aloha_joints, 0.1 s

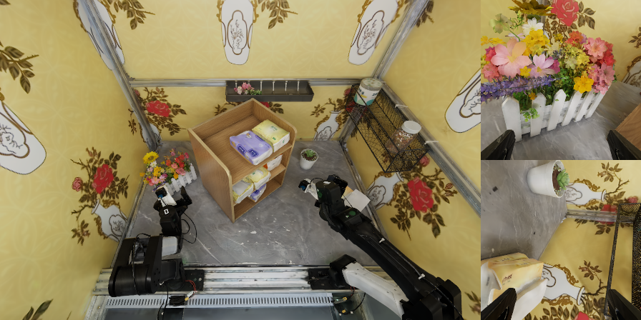R joints 25 53 39 -24 45 -60, 294 -304 210, 80 -41 -43, 37 -21 90, 88. L joints 3 75 4 62 -11 -13, 323 359 125, 95 26 -15, 29 -94 20, 89. Camera -128 58 902, 63 0 -77, -1 -100 -1
[0.051, 1.307, 0.070, 1.085, -0.192, -0.234, 1.00, 0.429, 0.926, 0.675, -0.411, 0.783, -1.049, 0.99]

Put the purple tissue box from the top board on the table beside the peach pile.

[0.051, 1.307, 0.070, 1.085, -0.192, -0.234, 1.00, 0.341, 0.875, 0.656, -0.274, 0.454, -1.334, 1.00]
